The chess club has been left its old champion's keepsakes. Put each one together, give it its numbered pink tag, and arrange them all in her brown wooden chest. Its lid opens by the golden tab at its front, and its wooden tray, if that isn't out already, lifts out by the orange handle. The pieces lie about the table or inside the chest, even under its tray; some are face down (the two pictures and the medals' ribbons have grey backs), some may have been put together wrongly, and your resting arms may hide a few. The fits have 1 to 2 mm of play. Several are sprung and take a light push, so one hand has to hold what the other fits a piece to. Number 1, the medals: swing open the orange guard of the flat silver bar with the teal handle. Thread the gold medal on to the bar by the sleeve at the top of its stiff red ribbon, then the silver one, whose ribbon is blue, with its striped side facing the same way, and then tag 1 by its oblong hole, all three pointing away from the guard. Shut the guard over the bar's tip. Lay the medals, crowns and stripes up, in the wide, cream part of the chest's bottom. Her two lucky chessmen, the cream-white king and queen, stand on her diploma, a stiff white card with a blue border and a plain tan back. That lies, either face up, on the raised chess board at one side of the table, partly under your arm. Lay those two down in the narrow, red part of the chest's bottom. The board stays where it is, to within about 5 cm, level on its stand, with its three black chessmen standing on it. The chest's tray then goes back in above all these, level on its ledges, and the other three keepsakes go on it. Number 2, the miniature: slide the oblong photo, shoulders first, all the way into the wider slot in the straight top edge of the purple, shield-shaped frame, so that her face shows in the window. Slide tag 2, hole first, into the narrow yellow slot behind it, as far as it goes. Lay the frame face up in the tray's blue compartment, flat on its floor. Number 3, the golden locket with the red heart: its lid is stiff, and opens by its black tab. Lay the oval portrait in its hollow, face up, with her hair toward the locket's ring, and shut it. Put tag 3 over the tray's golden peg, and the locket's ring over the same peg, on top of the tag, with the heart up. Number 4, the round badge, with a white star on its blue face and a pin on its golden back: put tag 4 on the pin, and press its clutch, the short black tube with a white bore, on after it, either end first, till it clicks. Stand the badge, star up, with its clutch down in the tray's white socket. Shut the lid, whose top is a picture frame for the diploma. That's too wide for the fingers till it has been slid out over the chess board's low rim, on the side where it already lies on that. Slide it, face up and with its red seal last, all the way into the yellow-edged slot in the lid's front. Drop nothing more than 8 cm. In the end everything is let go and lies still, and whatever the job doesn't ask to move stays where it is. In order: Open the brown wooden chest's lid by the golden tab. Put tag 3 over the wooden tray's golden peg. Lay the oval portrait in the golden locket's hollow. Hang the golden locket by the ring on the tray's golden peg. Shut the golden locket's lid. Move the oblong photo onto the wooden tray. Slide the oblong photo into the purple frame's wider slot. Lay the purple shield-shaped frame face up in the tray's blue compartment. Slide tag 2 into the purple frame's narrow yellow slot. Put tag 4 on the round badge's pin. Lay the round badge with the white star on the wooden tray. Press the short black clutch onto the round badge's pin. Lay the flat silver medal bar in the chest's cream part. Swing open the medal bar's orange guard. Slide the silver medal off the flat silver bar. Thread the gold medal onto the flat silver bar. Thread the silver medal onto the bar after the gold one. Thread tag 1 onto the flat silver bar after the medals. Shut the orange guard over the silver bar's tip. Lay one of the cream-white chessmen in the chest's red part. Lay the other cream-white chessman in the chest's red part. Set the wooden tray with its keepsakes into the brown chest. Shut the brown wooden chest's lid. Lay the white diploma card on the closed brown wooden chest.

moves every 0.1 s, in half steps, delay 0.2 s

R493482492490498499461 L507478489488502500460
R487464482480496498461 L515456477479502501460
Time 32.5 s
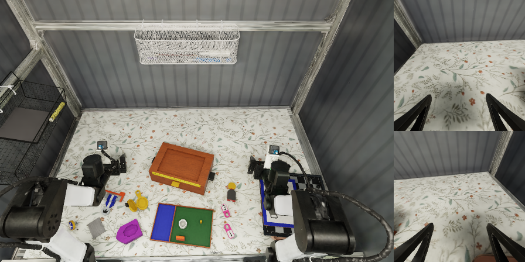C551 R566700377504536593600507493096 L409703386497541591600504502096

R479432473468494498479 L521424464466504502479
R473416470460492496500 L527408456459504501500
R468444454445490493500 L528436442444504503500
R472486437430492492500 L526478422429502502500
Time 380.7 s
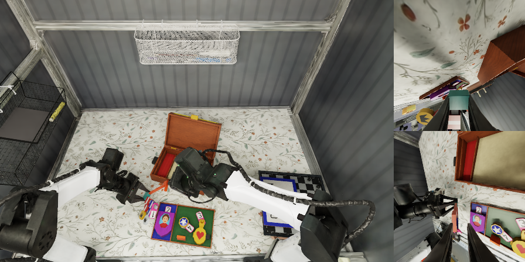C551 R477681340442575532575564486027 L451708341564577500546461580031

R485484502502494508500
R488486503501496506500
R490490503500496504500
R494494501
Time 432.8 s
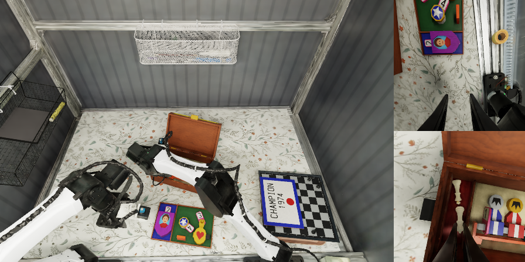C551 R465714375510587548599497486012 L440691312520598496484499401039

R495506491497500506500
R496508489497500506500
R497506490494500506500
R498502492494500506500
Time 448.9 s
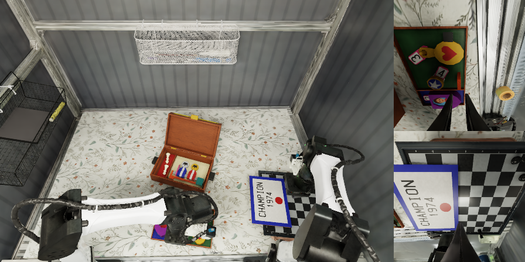C551 R582692332499600499599501489000 L484707305502600500484501401024

L492552495498498508500
L494548497500498507500
L494544497499498505500
L491544496499498505500
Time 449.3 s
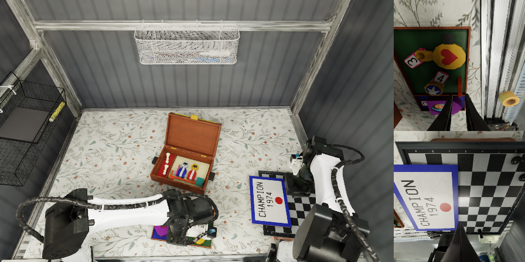C551 R582692332499600499599501489000 L484711305502600500485501401024

L491544496497498506500
L491544496497498506500
L491538496498498508500
L490534494498498508500
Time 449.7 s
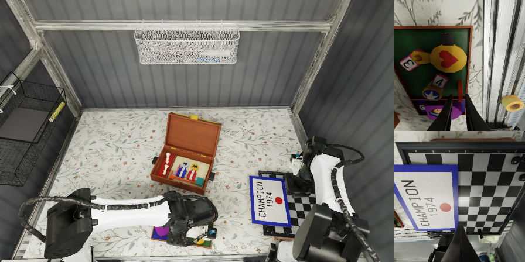C551 R582692332499600499599501489000 L485713305502600501485501401024

L490530494500498507500
L490528494497498506500
L488528495497498506500
L487528494498498508500
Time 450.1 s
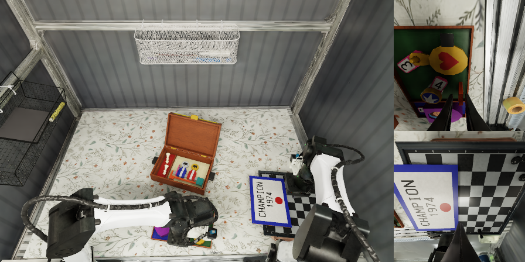C551 R582692332499600499599501489000 L485714306502600501485501401024

L488524495498498508500
L494516497
L499506498
hold
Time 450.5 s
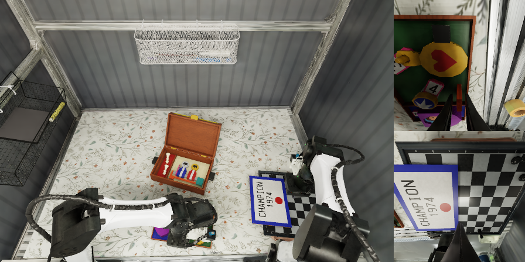C551 R582692332499600499599501489000 L483718305498600499486499401024

hold
L500500500500500500476
L500500500500500500476
L500500500500500500492
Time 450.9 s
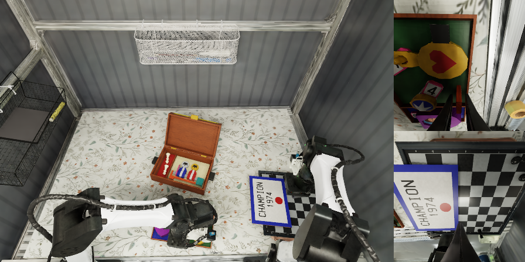C551 R582692332499600499599501489000 L483718305499600499486499401008

L497500499500500500493
L497500499500500500493
L497500499500500500493
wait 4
L498490501
L498482501
L497468499
L497454502
L489416513503506501493
L482378525507510500493
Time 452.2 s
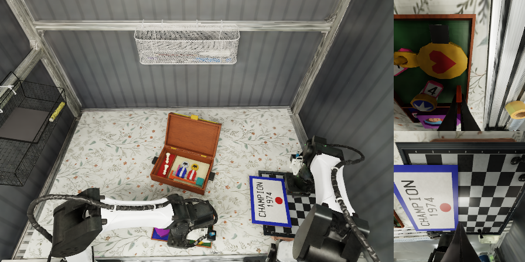C551 R582692332499600499599501489000 L483717305498600500486500401008

L487374549510514497493
L486388574511516496493
L479414587512516500493
L479442563509514504493
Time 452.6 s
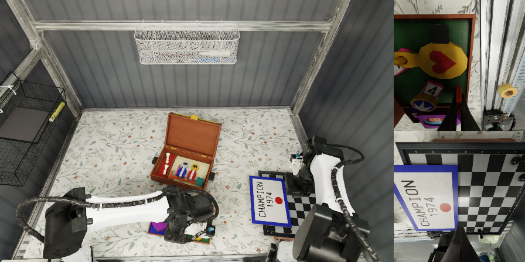C551 R582692332499600499599501489000 L482704309498600501483501401008

L485452565508516502493
L493462574509516499493
L496464591509516499493
L499472580509512499493
